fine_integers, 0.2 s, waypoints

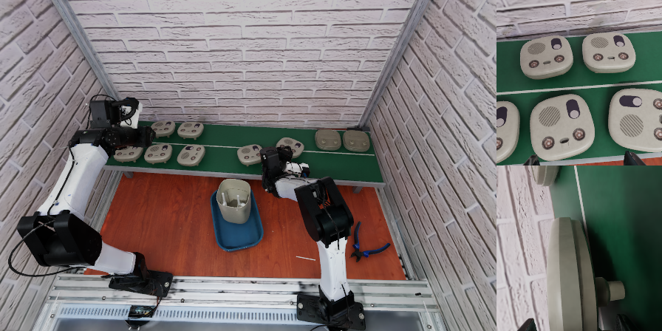R 523 -137 121, 90 -29 -33, -30 13 -94, 51. L 412 360 288, 75 -1 -67, -1 -100 0, 52. Camera -106 -87 877, 58 10 -80, 14 -99 -2
52323,-13710,12068,-12129,17321,-12022,5113,41168,35994,28764,28622,-87,12808,5161

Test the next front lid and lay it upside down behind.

53858,-13537,12722,-12275,17054,-11879,5098,41144,35980,28752,28623,-89,12808,5180
